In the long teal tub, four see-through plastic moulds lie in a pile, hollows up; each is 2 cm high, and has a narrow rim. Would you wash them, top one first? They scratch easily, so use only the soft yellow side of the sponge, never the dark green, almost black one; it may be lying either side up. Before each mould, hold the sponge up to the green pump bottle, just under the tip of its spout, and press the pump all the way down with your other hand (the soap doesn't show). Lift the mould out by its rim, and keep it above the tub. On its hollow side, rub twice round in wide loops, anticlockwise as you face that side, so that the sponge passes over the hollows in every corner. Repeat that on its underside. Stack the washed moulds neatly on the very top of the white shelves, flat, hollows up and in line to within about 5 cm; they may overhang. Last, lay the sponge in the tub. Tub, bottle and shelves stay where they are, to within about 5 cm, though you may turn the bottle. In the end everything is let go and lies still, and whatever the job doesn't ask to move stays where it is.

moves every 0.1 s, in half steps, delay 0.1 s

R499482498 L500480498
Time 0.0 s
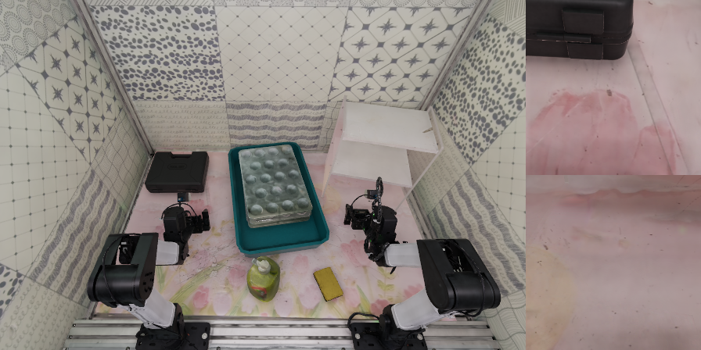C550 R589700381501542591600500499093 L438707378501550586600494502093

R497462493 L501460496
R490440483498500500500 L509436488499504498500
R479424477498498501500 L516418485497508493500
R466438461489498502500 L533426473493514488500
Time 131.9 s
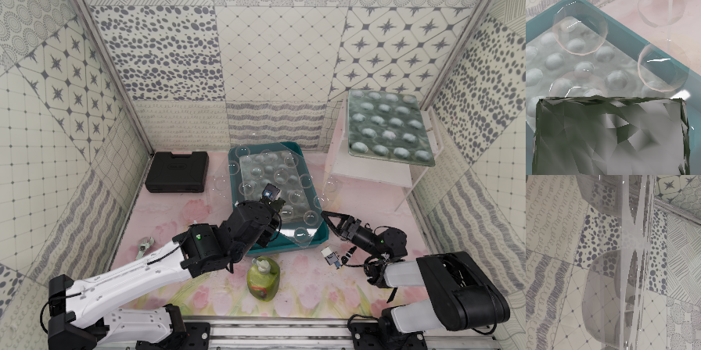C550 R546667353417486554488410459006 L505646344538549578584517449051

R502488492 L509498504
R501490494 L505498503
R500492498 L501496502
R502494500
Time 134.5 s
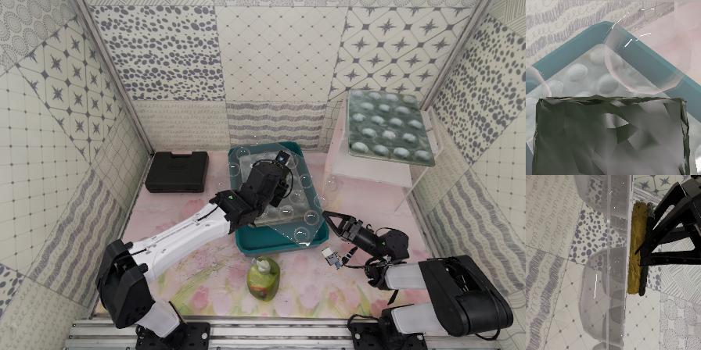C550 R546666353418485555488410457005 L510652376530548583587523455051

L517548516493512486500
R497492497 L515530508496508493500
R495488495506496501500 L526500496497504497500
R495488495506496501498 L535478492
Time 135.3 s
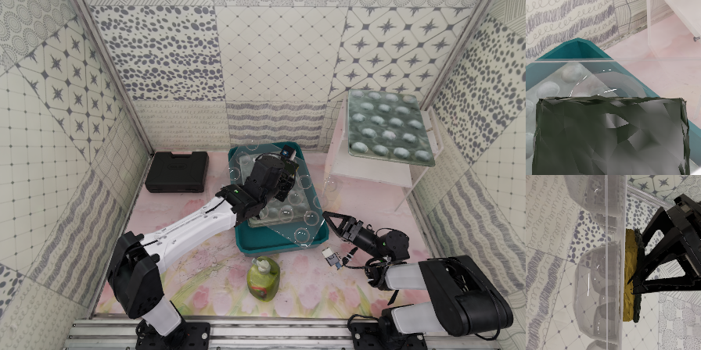C550 R546666352417484554489411456003 L518649379539546580585515450051

R501502506 L427500495493498504500
R503504507 L411492495
R503506507 L414484492
R503506507 L416484490
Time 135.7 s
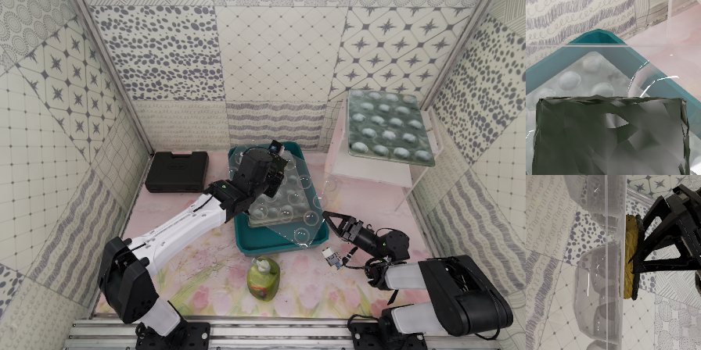C550 R546665352417484553489411456004 L507648381535548580587515453051

R503504505 L445492489498506501500
R503500505 L450504492498508501500
R503500505 L447514500496508501500
R501500502 L431520504496508501500
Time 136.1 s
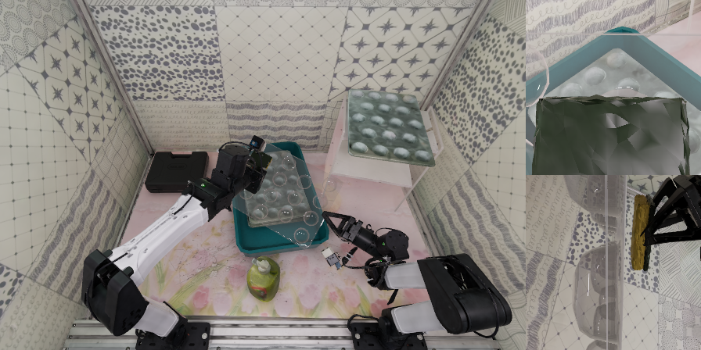C550 R546666352417484554489411456004 L495647382535548580587515453051

L432526517
L450536519502508499500
L478530515505510497500
L487528520505510497500
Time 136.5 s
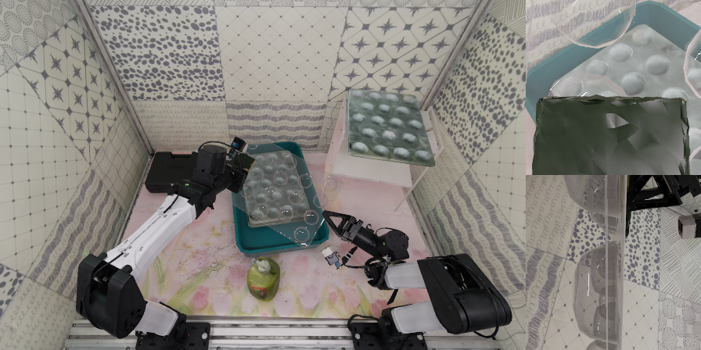C550 R547666353418484555489410457004 L483653386534551579587515453051

L485534527504508499500
L471546499
R499498496 L462556468
R497494493 L457558440
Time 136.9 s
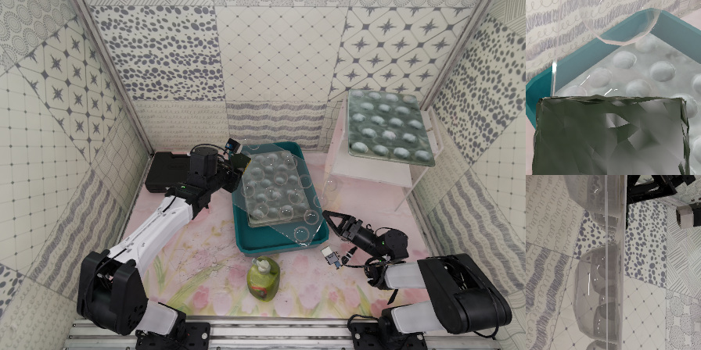C550 R547667354418486556488409460003 L479657389537547580586514451051

R499484494510498500498 L475544422
R499482494510498500498 L499542416
R501482494510498500498 L513534437
R501482496510500500498 L537526449
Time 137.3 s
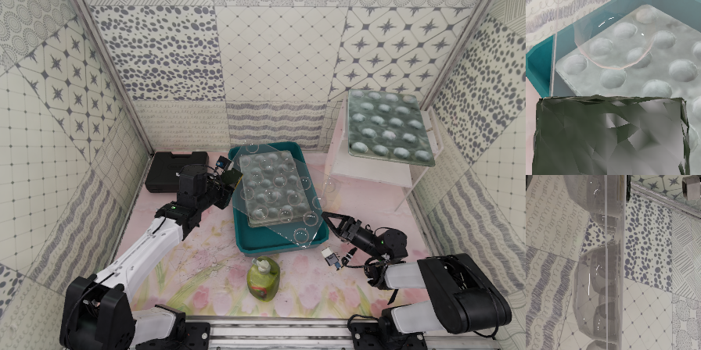C550 R546668353417487555488409461003 L474663378537547580586515451051

R501482496510500502498 L558522454
R501484496508500502498 L572524449
R501484496508500502498 L553524457494498499500
R501484496508500502498 L538522468494494499500
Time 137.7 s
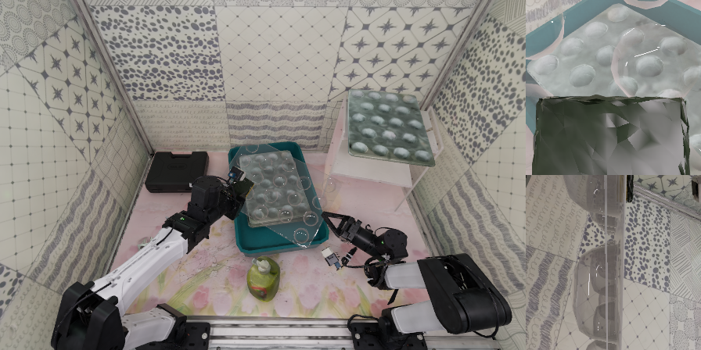C550 R546668353418487555488409460003 L484664371539547579584517448051

R501486496508500502498 L529520472494492499500
R500488498506500501498 L534522469494494501500
R500488498506500501498 L530524470494496501500
R500490498 L522526474494496501500
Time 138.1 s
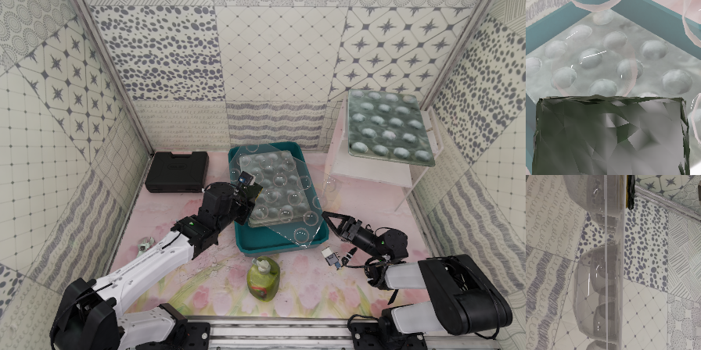C550 R546667353418486555488410459003 L490664367539546580585516449051

R500490498 L515526479494496501500
R500492498 L515526481494496501500
R500492498 L515524481494498501500
R500492498 L517524481493498503500
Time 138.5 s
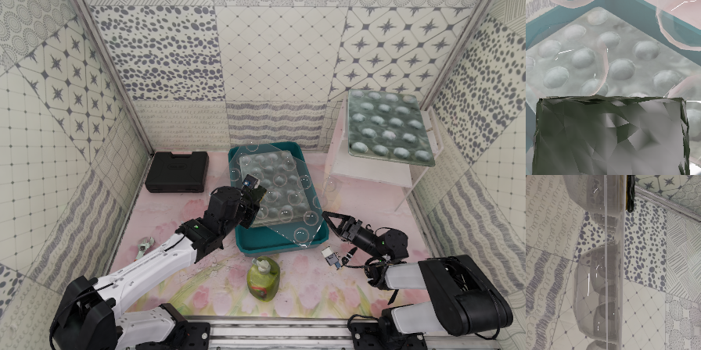C550 R546667353418486555488410459003 L493664365538546580585516450051

R500492498 L517526481493498503500
R500494498 L514526485493498503500
R500494498 L509526488493498503500
R500494498 L504524491493500503500
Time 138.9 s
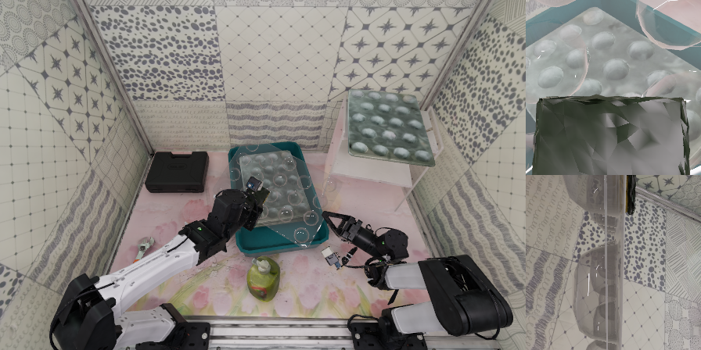C550 R546667353418486555488410459003 L495665364538546580586516451051

R500494498 L504522491493500503500
R500494498 L504522491494500501500
R500494498 L504522491493500503500
R500494498 L502522490493500503500
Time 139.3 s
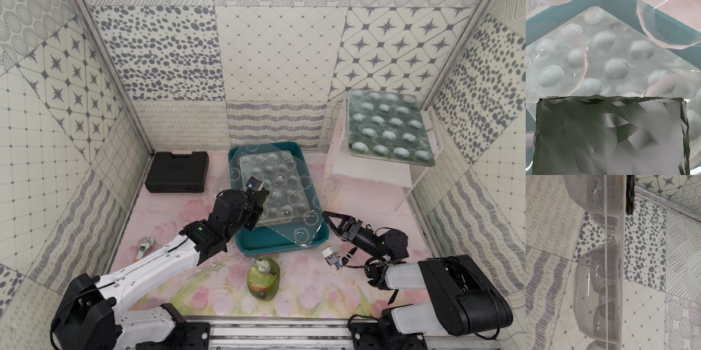C550 R546667353418486555488410459003 L495665364537546581586516451051

R500494498 L502522490493502503500
R500494498 L500520492493502503500
R500492498 L499518494495502503500
R500492498 L499516494495502503500
